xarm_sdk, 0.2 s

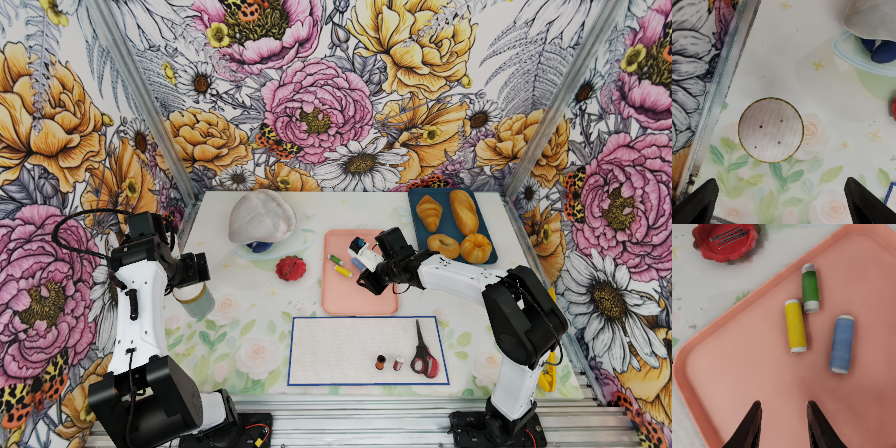R 361 -21 65, 33 51 -80, 78 -63 -8, 33. L 285 420 194, 38 13 -92, 34 -94 0, 92. Camera -131 53 886, 65 0 -76, 0 -100 -1
right.set_servo_cartesian([361.1, -21.4, 65.3, -174.6, -36.9, 47.8])
right.set_gripper_position(305)
left.set_servo_cartesian([285.5, 420.4, 194.5, 179.9, -23.5, 19.8])
left.set_gripper_position(841)

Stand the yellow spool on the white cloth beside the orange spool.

right.set_servo_cartesian([381.8, -12.2, 71.6, -178.9, -43.3, 54.1])
right.set_gripper_position(315)
left.set_servo_cartesian([285.7, 420.4, 194.6, 179.9, -23.6, 19.8])
left.set_gripper_position(850)
